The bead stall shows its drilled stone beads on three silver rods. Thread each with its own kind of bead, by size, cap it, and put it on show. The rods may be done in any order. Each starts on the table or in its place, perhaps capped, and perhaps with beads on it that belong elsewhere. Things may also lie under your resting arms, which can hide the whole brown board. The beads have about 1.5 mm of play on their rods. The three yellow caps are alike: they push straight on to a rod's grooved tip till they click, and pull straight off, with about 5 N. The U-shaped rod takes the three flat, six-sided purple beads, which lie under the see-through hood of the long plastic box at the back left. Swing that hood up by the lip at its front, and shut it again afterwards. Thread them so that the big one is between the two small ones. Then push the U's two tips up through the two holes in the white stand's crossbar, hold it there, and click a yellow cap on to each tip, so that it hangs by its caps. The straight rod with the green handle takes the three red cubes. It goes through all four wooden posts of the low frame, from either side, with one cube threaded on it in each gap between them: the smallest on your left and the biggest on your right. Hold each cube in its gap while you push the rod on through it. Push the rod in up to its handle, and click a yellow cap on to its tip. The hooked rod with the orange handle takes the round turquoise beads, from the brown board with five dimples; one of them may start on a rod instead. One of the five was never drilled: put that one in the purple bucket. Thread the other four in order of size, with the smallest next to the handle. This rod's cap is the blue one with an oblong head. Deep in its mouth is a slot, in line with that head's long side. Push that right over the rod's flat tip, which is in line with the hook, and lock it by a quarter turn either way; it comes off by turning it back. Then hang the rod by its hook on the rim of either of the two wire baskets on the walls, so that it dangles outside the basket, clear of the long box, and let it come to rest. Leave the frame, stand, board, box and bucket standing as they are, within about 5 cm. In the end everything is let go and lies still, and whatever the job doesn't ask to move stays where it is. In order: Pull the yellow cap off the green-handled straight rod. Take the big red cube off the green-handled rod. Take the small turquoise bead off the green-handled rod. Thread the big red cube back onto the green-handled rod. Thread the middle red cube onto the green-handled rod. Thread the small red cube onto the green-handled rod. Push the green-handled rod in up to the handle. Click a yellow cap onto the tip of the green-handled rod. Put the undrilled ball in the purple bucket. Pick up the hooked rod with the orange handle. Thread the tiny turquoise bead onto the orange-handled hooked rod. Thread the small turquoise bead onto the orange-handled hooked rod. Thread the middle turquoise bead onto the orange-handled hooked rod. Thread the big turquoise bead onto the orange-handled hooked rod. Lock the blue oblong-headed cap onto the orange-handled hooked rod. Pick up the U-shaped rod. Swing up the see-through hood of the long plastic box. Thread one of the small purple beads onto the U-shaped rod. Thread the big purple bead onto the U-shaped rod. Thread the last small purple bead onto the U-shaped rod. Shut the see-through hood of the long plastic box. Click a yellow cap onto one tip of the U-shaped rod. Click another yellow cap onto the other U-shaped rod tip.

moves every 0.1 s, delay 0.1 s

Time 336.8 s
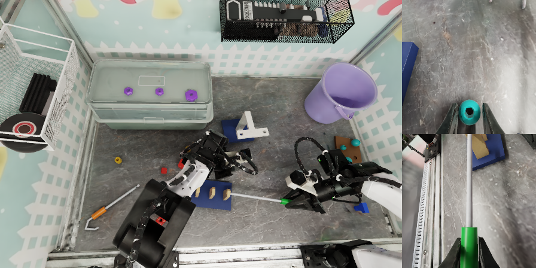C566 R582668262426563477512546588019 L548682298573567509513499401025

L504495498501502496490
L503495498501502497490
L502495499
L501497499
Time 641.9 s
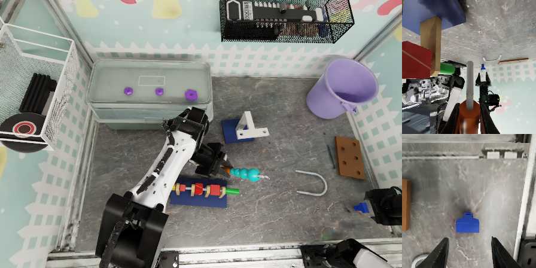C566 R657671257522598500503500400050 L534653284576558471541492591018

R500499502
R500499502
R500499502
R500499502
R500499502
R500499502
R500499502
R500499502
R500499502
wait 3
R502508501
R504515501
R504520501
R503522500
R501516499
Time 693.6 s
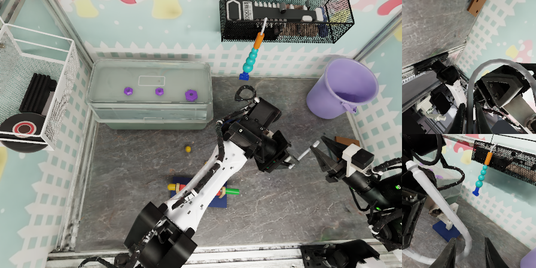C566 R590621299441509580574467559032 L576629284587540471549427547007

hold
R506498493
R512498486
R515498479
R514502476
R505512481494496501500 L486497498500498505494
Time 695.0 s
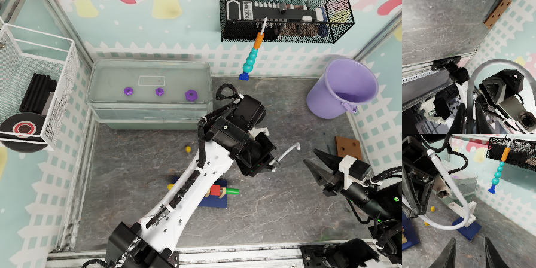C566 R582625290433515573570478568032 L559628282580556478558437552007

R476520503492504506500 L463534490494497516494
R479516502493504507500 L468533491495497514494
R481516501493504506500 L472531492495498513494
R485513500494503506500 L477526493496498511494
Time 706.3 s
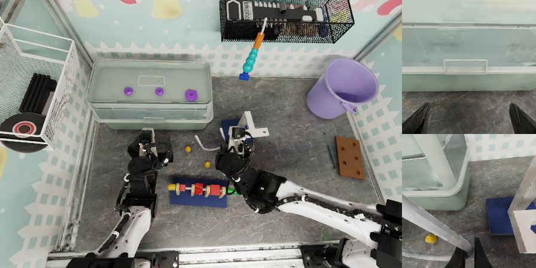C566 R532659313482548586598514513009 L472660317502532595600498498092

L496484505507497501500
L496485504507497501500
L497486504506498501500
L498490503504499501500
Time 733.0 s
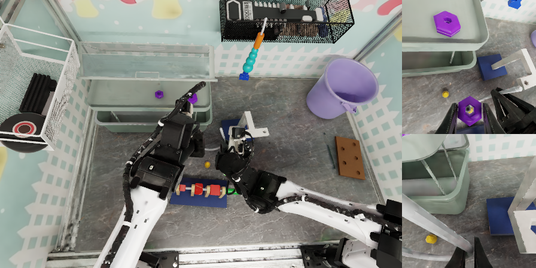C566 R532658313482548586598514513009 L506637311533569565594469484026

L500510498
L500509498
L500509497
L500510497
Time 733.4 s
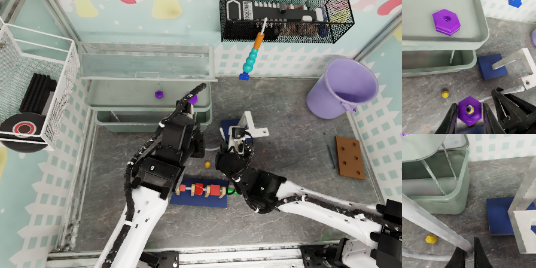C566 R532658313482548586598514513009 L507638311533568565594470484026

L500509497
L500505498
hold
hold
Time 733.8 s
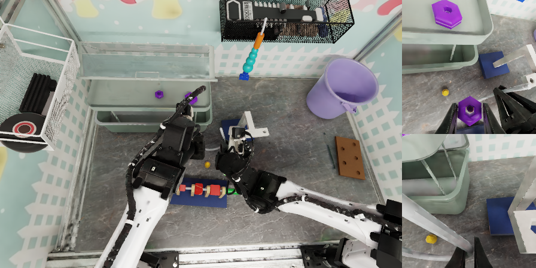C566 R532658313482548586598514513009 L507640311533569564594469485026

hold
L503511498
L506521496
L508528495
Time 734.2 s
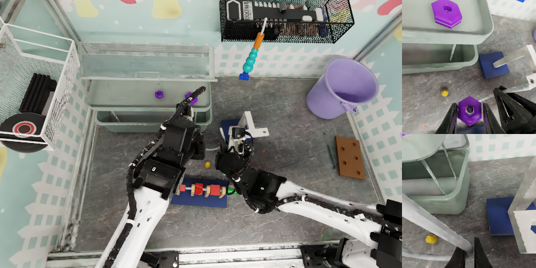C566 R532658313482548586598514513009 L507641311533569564594469485026

L509528496
L506518499
L503509500
L501501502500500499518
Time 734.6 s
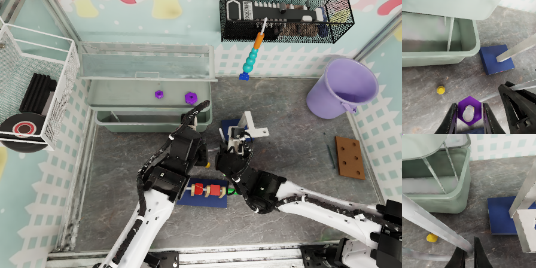C566 R531659313481549585598514514009 L510651309533570563594469485026

L500498502500500500518
L500498501500500500516
hold
L500498501
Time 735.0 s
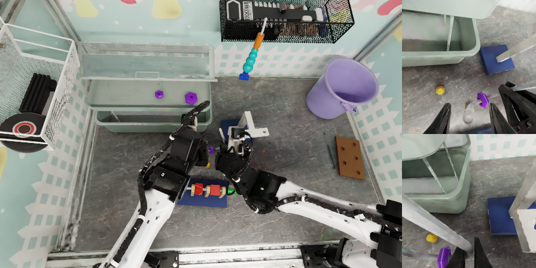C566 R531659313481549585598514514009 L510651309533570563594469485043

L500498501
L495488492
L490478483
L486467476500499501500
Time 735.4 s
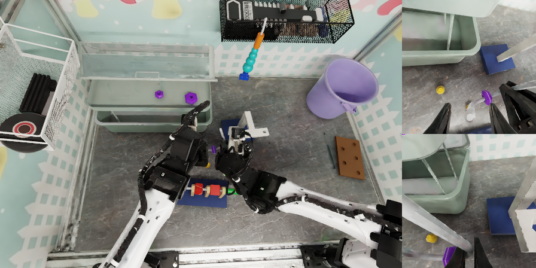C566 R532659313481548586598514513009 L509651308533571563594469485043

L484458472501498502500
L485456496501494508500
L486460517498490513500
L489472533497489514500
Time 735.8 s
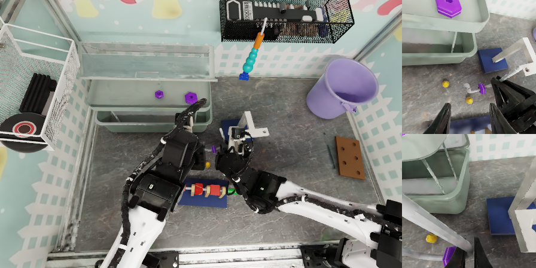C566 R532659313481548586598514513009 L506637305530569566595471487043

L490486535495489514500
L488496531494490513500
L489497533495491512500
L491496534497492511500
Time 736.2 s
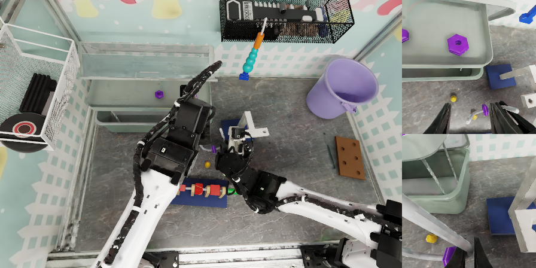C566 R532659313481548586598514513009 L506630319516572567598482496043

L491497531498492511500
L490499523498493509500
L489504517498494508517
L489507513498495507517
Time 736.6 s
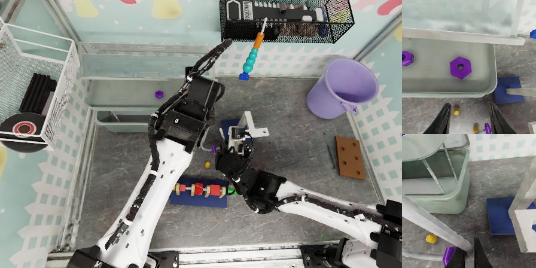C566 R532659313481548586598514513009 L506628330506573568599489503047

L490509512498495507510
L490509512498496506500
L491507510498496505500
L491505508499497505500
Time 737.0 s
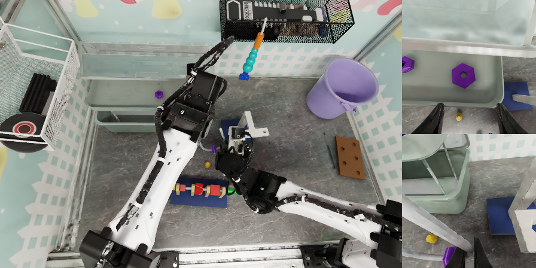C566 R532659313481548586598514513009 L505631334501574567600493506060

L491504507499497504500
L492504507499497504500
L492504509499497504500
L492503507499497504500
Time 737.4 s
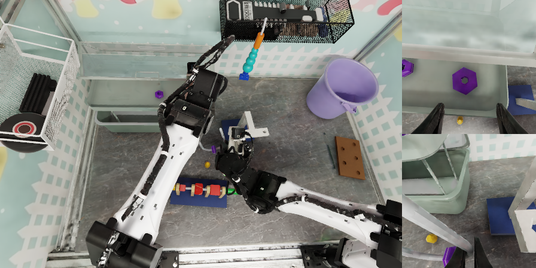C566 R532659313481548586598514513009 L505632336498575567600495507060

L492502503499498503500
L492501500499498503500
L492500500499499503500
L492500500499499503500
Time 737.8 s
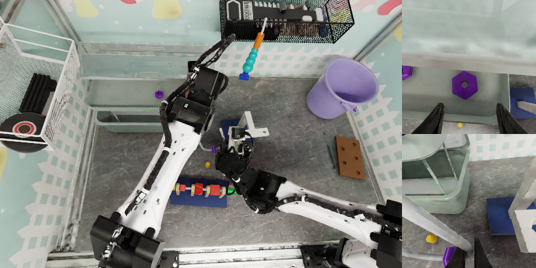C566 R532659313481548586598514513009 L505633338497575567600496508060

L493500500
L494501499
L496501499
L498502499
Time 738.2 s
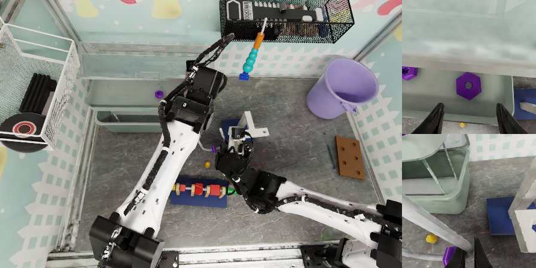C566 R532659313481548586598514513009 L503632338495575566600498509060

hold
hold
hold
hold
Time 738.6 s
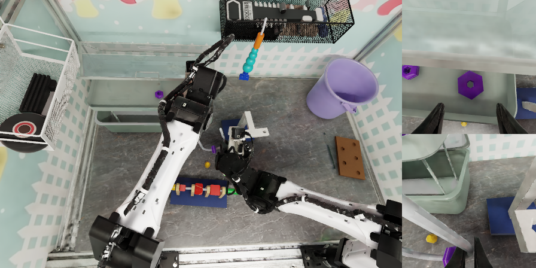C566 R532659313481548586598514513009 L503633338495575566600499509060

L501506506500499499500
L501511511
L501513515
L502508512502498499500
L503503512503499498500
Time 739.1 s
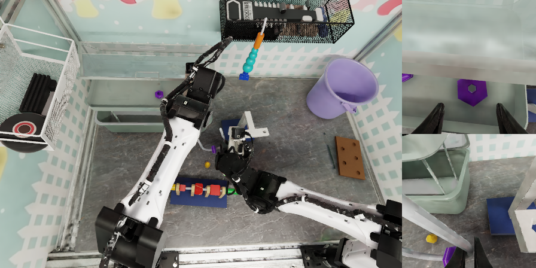C566 R532659313481548586598514513009 L502638339493577564599501510060

L504499511504499498500
L504500512504499498500
L503501511503499498500
L502502511503499498500
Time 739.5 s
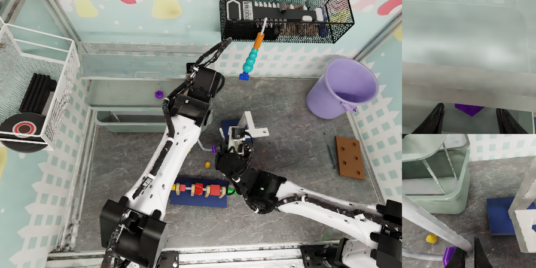C566 R532659313481548586598514513009 L503640341493577564599501511060

L501501511503499498500
L502501511503500498500
L503499509503500498500
L503498506503500498500
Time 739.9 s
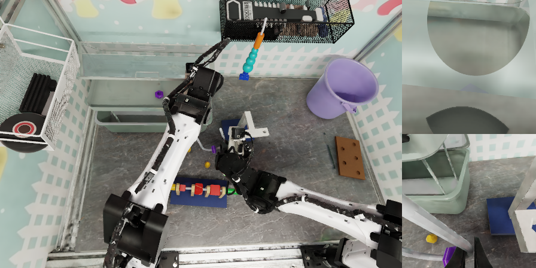C566 R532659313481548586598514513009 L502641343492577564599501511060

L503498504502500498500
L503498504502500498500
L503498504
L503498504
L503498503
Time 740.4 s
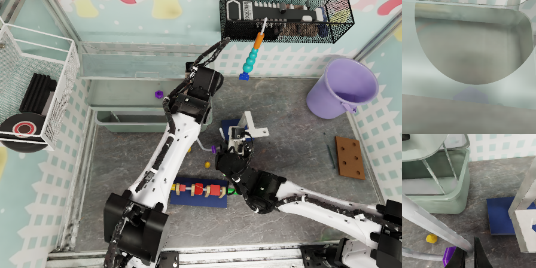C566 R532659313481548586598514513009 L502641344492576565599500511060

L502498502
L502499501
hold
hold
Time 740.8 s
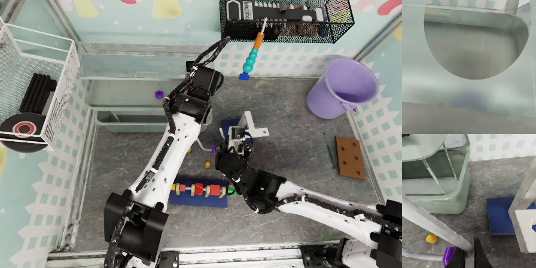C566 R532659313481548586598514513009 L503641345493575566599500511060

hold
hold
L500501499500500500460
L500501499500500500460
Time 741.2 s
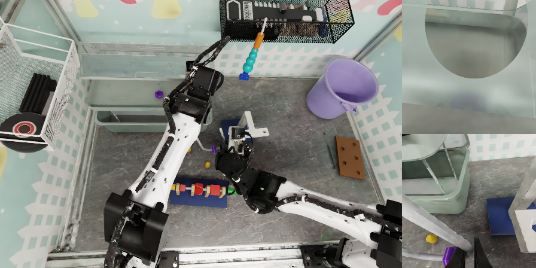C566 R532659313481548586598514513009 L503641345493575566599499511051

L500501499500500500460
L500501499500500500461
L500501499500500500461
L500501499500500500461
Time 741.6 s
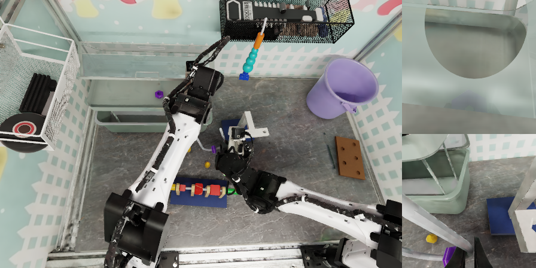C566 R532659313481548586598514513009 L503641345494575566599499511041

L501496496
L501491492
L502483487
L501475482
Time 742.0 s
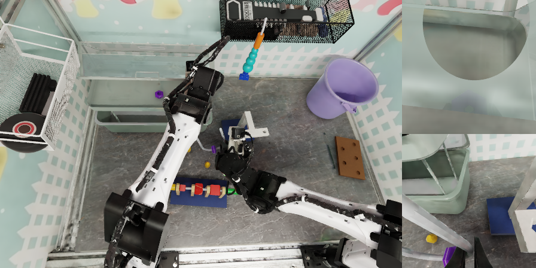C566 R532659313481548586598514513009 L503641345494575566599498511041

L500467478
L501459475
L500453468502502499490
L499451461502502497490
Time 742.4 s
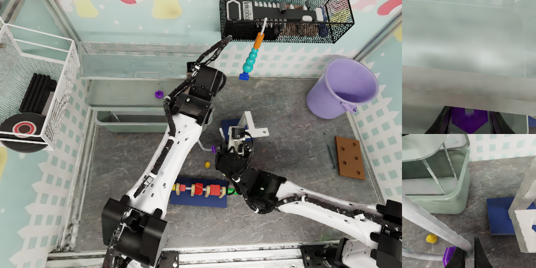C566 R532659313481548586598514513009 L504638341494577564599499511041

L497460466502502497490
L495471461499505495490
L494483456496508493490
L493488450494511491490
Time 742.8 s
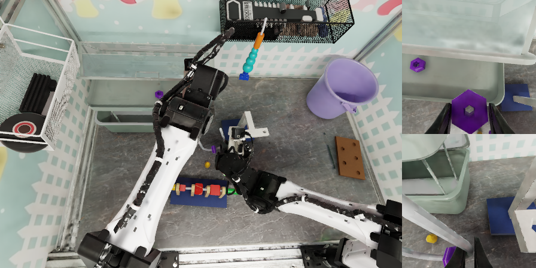C566 R532659313481548586598514513009 L504626332499575566599494508041

L493487448495513488490
L493486449497514487490
L496490451497515488490
L501493465497512491490
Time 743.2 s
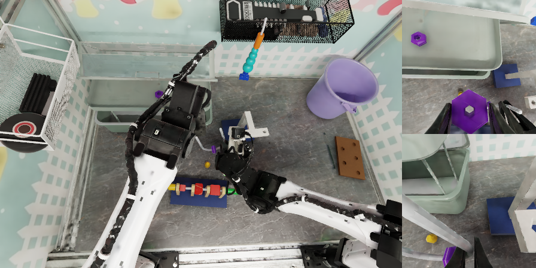C566 R532659313481548586598514513009 L500625317514578561598483500041

L505501473497512492490
L506508478497512492490
L505512478497512492490
L506504483500511492490
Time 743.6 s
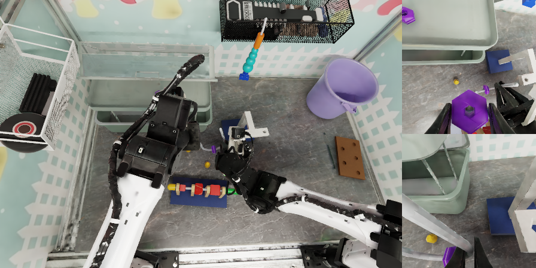C566 R532659313481548586598514513009 L500629308525580555597475493041

L508497490504508493490
L509495495505506495490
L508495497505504497490
L508496499505504498490
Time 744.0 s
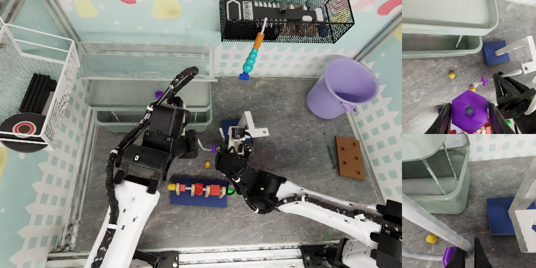C566 R532659313481548586598514513009 L501632305531580551595470489041

L507496498505503498490
L507497497505503498490
L507493497505503498490
L506490498505503498490
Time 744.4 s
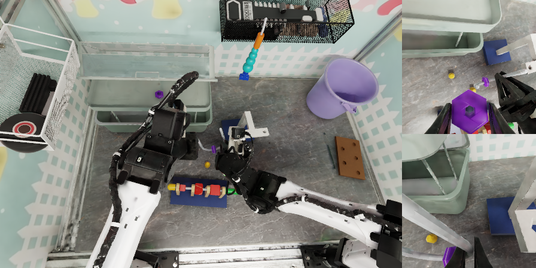C566 R532659313481548586598514513009 L501635305532580551595469489041

L505488499505502498490
L504488499504502499490
L504489498504502499490
L504489497503502499490
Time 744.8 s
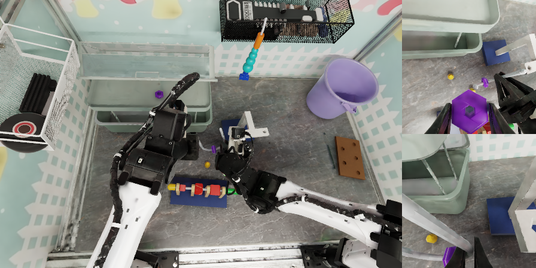C566 R532659313481548586598514513009 L502636305532579552594469488041

L503490498503502499490
L502492499
L502495500
L501497501
